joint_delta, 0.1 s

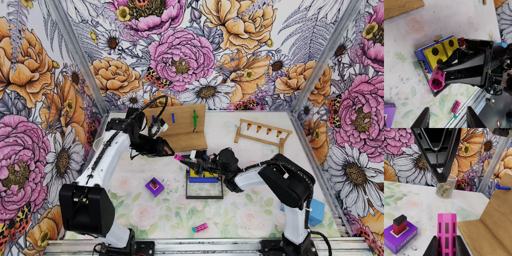R joints 41 114 47 66 -33 -14, 308 94 161, 26 96 -1, 93 -25 26, 19. L joints -7 89 81 -68 43 6, 297 152 224, 10 -69 -72, -36 -70 62, 38. Camera -134 67 880, 65 -1 -76, -1 -100 0

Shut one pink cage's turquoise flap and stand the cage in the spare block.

R500495503499501497489 L497507499513495497501
